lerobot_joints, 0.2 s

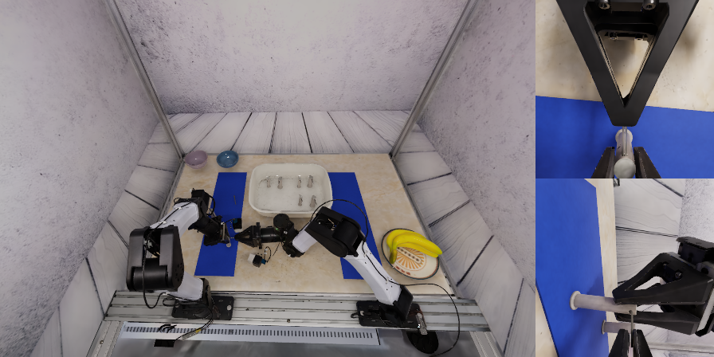R joints 55 141 68 71 -42 -90, 232 209 62, -9 100 -4, 1 4 100, 2. L joints 5 84 47 -53 25 89, 227 256 57, 4 -41 -91, -99 -11 1, 13. Camera -157 50 862, 65 6 -76, 4 -100 -4
{"right_j1.pos": 54.8, "right_j2.pos": 141.1, "right_j3.pos": 67.8, "right_j4.pos": 71.1, "right_j5.pos": -41.7, "right_j6.pos": -89.8, "right_grip.pos": 2, "left_j1.pos": 5.4, "left_j2.pos": 83.5, "left_j3.pos": 46.5, "left_j4.pos": -53.3, "left_j5.pos": 24.7, "left_j6.pos": 88.6, "left_grip.pos": 15}

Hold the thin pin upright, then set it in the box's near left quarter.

{"right_j1.pos": 56.1, "right_j2.pos": 141.7, "right_j3.pos": 69.9, "right_j4.pos": 69.3, "right_j5.pos": -40.1, "right_j6.pos": -89.6, "right_grip.pos": 0, "left_j1.pos": 6.9, "left_j2.pos": 84.9, "left_j3.pos": 45.1, "left_j4.pos": -52.3, "left_j5.pos": 29.8, "left_j6.pos": 92.7, "left_grip.pos": 0}
